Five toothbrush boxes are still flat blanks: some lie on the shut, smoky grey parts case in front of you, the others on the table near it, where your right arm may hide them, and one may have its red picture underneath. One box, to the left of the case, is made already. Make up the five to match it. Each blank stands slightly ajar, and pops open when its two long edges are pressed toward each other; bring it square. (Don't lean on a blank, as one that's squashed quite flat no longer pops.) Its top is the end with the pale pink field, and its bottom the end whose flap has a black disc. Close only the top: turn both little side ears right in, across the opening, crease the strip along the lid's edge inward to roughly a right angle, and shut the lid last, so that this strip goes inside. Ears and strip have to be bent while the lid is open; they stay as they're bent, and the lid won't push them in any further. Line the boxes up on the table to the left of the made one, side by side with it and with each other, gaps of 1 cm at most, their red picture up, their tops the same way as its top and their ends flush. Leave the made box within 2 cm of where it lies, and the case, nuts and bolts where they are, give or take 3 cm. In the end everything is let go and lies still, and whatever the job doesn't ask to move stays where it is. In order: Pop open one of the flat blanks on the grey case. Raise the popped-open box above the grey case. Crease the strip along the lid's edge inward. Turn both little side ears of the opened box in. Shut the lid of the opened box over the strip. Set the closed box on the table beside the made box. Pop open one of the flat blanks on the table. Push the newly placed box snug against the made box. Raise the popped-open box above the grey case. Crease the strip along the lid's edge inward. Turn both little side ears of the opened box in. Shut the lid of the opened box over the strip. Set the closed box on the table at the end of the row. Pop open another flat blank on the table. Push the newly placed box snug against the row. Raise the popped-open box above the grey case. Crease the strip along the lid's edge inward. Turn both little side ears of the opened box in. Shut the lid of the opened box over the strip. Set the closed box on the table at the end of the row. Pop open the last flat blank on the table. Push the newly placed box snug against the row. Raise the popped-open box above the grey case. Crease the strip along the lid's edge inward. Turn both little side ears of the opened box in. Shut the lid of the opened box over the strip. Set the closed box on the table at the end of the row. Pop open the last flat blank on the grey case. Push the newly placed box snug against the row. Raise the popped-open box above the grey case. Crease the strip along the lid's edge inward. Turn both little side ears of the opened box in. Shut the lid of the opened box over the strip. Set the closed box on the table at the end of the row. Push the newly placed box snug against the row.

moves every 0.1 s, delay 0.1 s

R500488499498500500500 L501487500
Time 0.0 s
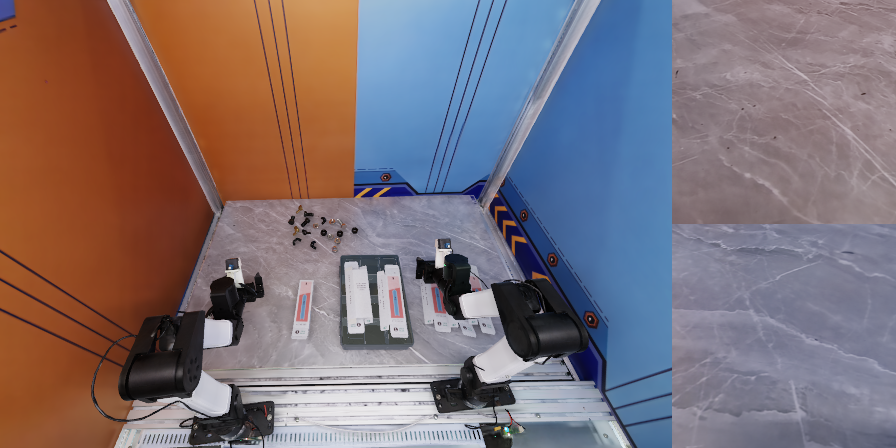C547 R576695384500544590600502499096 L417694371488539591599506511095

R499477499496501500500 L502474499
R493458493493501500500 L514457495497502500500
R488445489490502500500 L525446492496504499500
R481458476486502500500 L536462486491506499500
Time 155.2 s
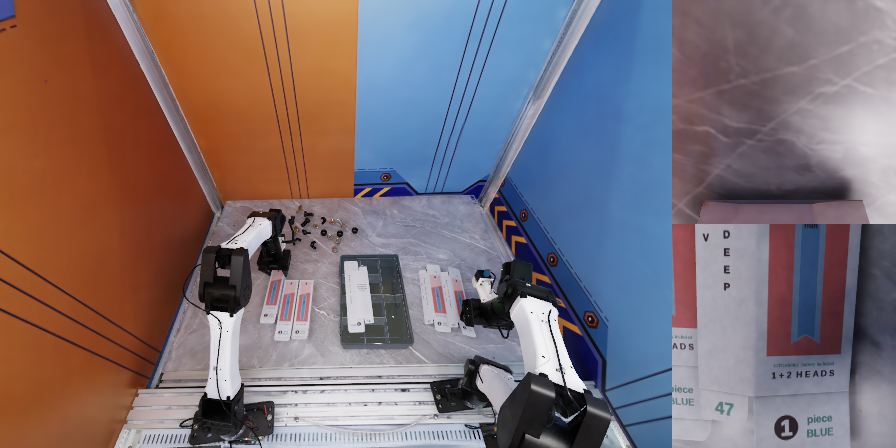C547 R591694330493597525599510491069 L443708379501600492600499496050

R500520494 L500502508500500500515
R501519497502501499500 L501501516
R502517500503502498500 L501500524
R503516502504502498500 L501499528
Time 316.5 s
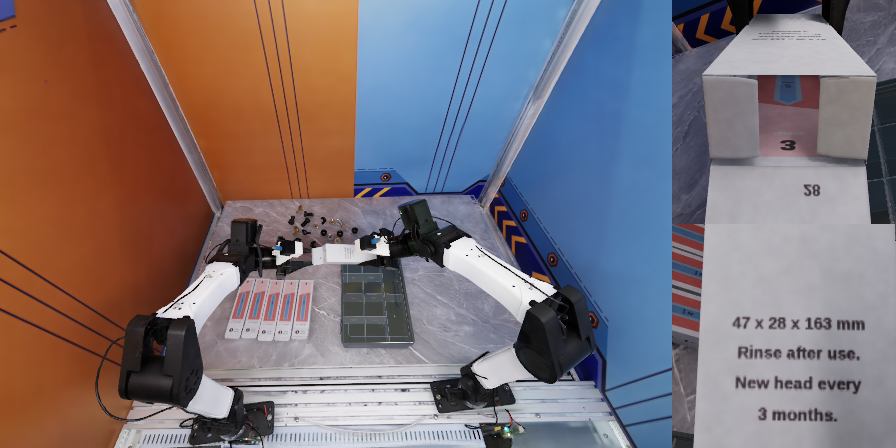C547 R510656362418554519495461592048 L481654360595526517506537407027

R499502499 L511474488500498505500
R499503499 L515474487501500505500
R499503499 L517483490500500504500
R500503500 L515495495498498504500
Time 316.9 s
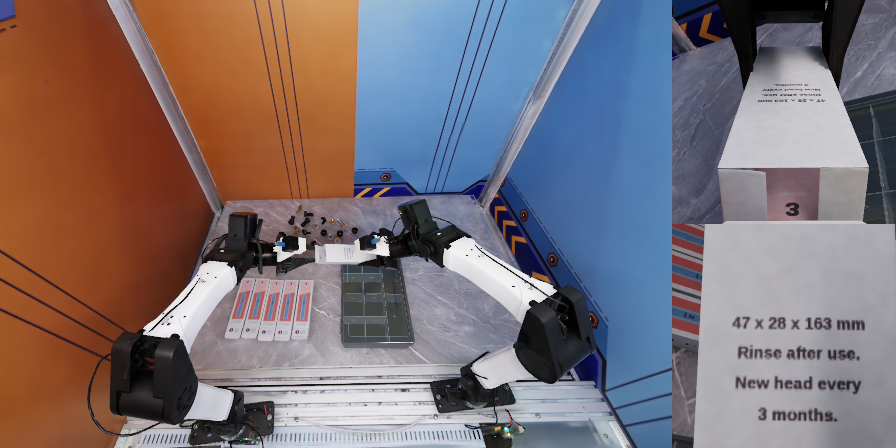C547 R510655361418554518495461592048 L483646357594530518505540408027

R502503502 L514504500497497503500
R502503502 L514507503497497502500
R502503502 L512506504498497502500
R502503502 L511507505
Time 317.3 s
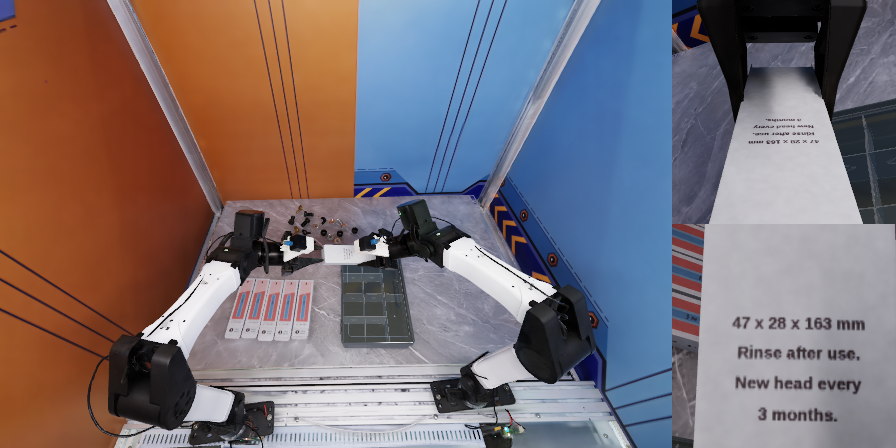C547 R510655361418554518494461592048 L487645356593532517504538407027

R502502501 L508506505
R501502500 L507506504
R500502500 L499503501
L491501499
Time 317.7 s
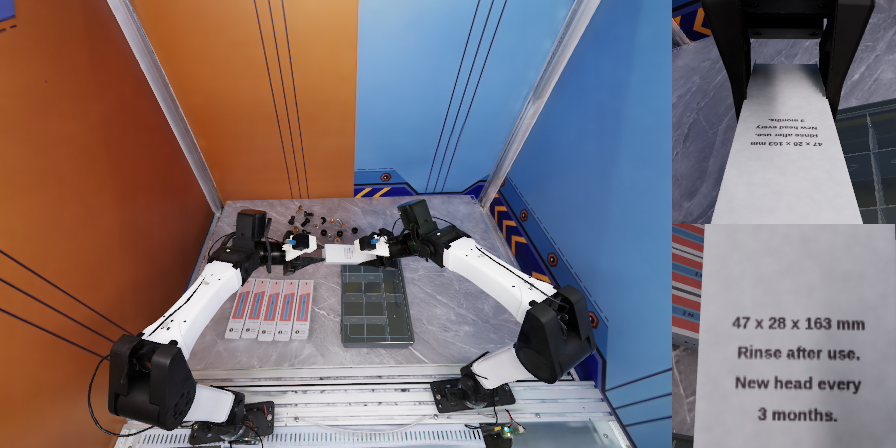C547 R510656362418554519495461592048 L488645356593533519506537407027

R499501497494500503490 L484496498495503496500
R497500494488499507490 L479492497490506493500
R495499491482499511490 L481488498486508489500
R493497487478498515490 L487494496481509486500
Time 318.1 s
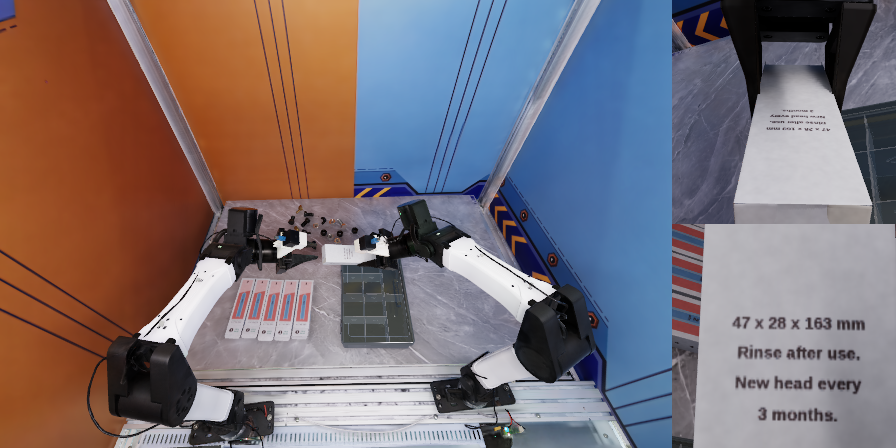C547 R509656361417553516496465593048 L482642357594530517506534406027

R492494486477498517490 L492499493477509484500
R491490485476498518490 L493497492476508483500
R489487484476497519490 L495493493476506482500
R489485484476497519490 L496490494476505482500
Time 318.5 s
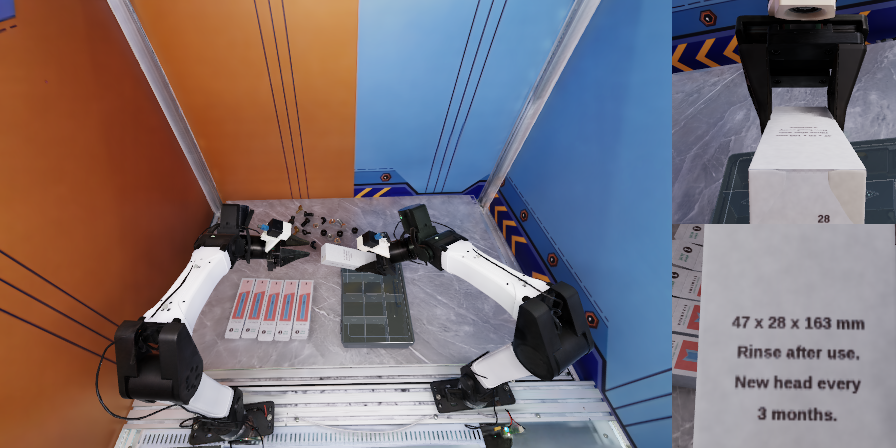C547 R508657357410544506499485599048 L479639356598518506504516401027

R489483484476497519490 L500493494476503481500
R490480484477497519490 L502492493477501482500
R489477483478497520490 L505486492480498481500
R489473482479497520490 L507480492481495480500
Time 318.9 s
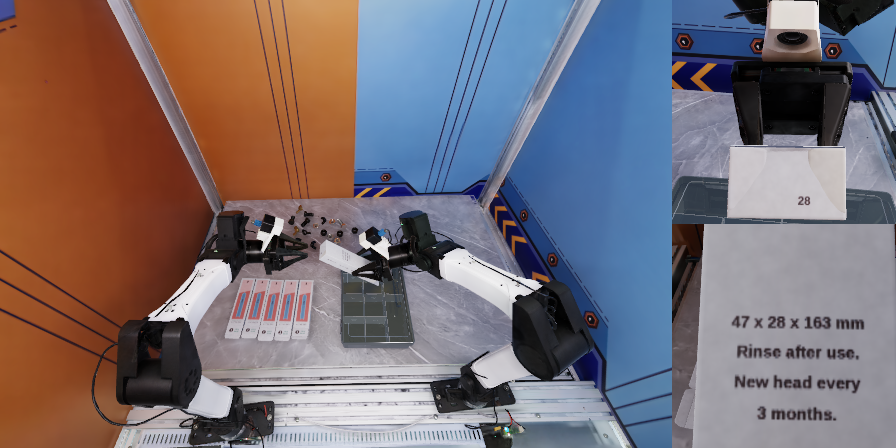C547 R505657353405530498500509600048 L478640356600505502502492400027

R489468480480497520490 L509482485478492477500
R488463479481497521490 L511486479474490474500
R489459479482497521490 L511488474470486471500
R490459479483497521490 L511485470470483469500
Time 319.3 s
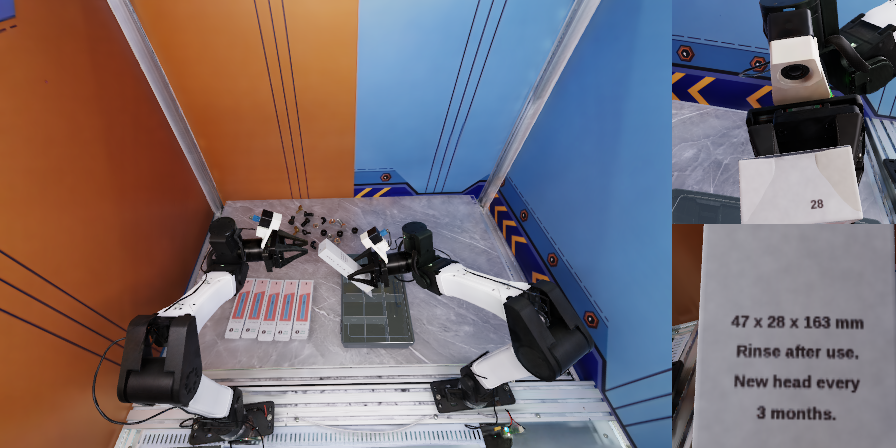C547 R502655349401514493498533594048 L478639356600499505505482402027

R493463485489497517490 L509481473476485471500
R495468488490498515490 L503472477484485474500
R495474491490499513490 L497466490493485480500
R495478490489500511490 L496478493492486484500
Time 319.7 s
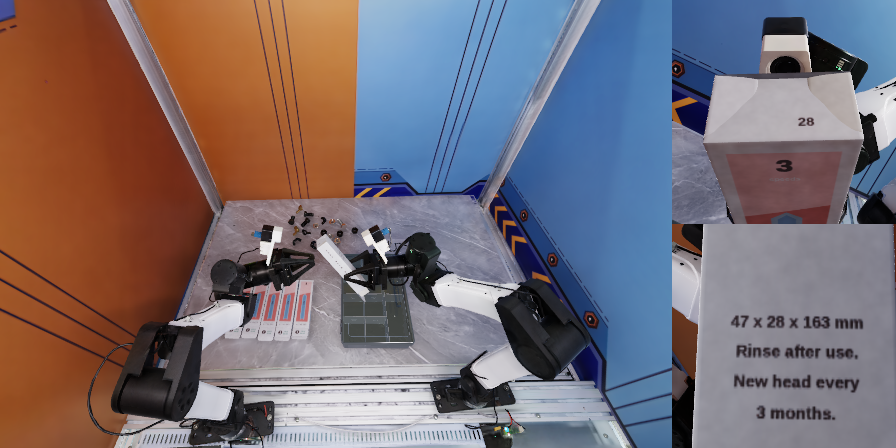C547 R499648344401498489490545589048 L482638347597484518510457410027

R496481492491500510490 L498489497491488487500
R497481495492501509490 L498496500491489489500
R498484497493502509490 L498500501490489491500
R498485497492502508490 L497501500490488492500
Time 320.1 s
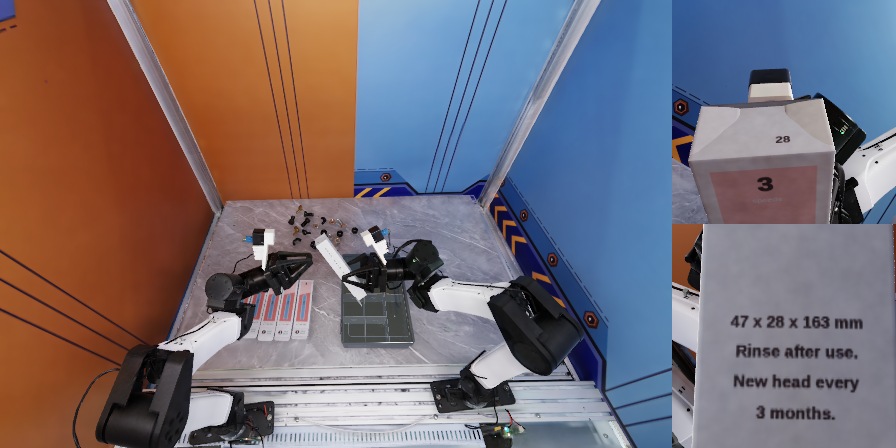C547 R498645341401489488484552584048 L482633344593476527513452413027

R498486496492502508490 L498500499491488492500
R498487498494502506490 L497503503492490494500
R499490500497502505490 L497506507493492496500
R500493502498503504490 L497508509494493497500
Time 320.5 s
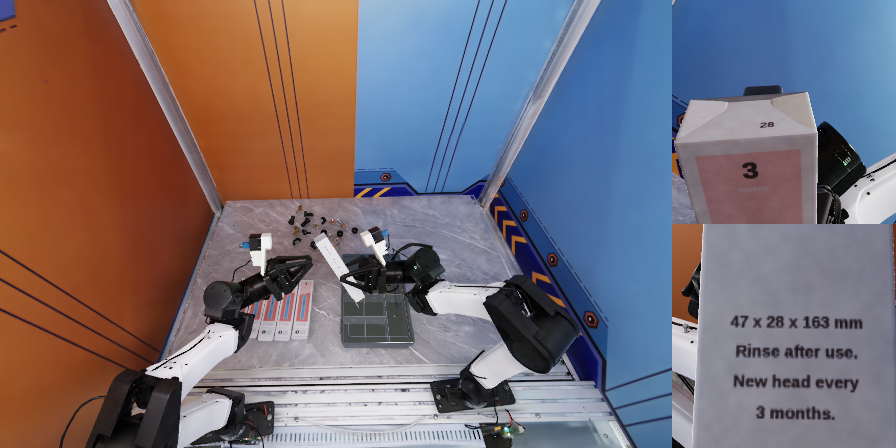C547 R497642339402484488481557580048 L482631341590473534515447416027

R500495503499503503490 L498508507495495497500
R500496502499503502490 L498506505497495498500
R500496502 L498506504498496498500
R500497502 L499504503498497498500
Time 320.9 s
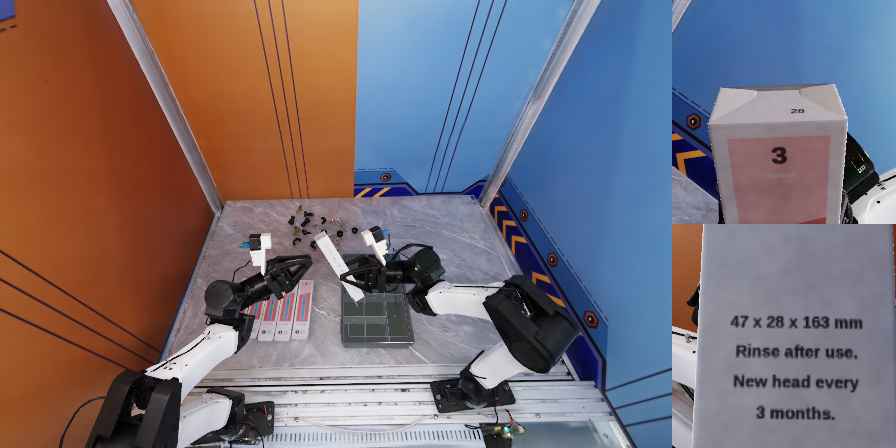C547 R497642339402483490482557580048 L481633343589473537517444419027

R501497501 L499501502
R501497500
hold
hold
